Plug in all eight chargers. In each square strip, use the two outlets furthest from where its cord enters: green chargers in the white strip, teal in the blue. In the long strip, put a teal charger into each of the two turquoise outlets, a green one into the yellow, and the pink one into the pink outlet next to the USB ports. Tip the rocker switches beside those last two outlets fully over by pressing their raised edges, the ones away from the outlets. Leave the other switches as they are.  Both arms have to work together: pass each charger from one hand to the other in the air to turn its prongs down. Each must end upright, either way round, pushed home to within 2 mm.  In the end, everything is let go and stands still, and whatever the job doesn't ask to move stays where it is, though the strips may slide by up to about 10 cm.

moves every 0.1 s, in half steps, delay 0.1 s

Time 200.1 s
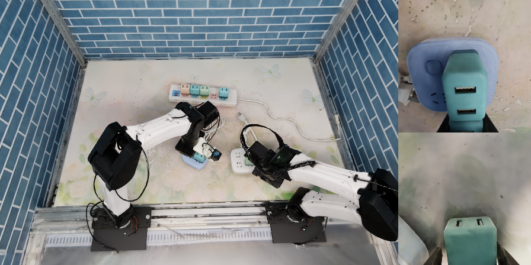C563 R567726321513597521584501445055 L494714340499600499451499413026

L488528487489500509490
L495514495495500505490
L500510500498500502490
L507504505502502498490
L507504505
L505506505
L504506503
L504506503
L504506503
L504506503
L504506503
L504506503
L503504504
L502504502
L502504502
L502504502
L502504502
L502504500
L502504500
L502504500
L500504500
hold
L500504500
R498500500500500500460 L502488502501498496522
R498500500500500500460 L502474502505498493522
R495480505509502509461 L504448503512500486520
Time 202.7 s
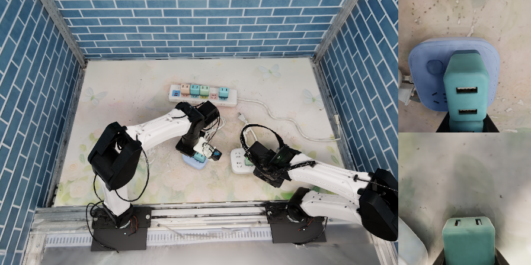C563 R567726320513597521584501445041 L495714341500600501451501413036

R491458509519502520461 L499422496516500484500
R489440511528500529461 L495398493519500479500
R491434511530500530490 L491388489521500477500
R510446513529492518490 L493398491514494480500
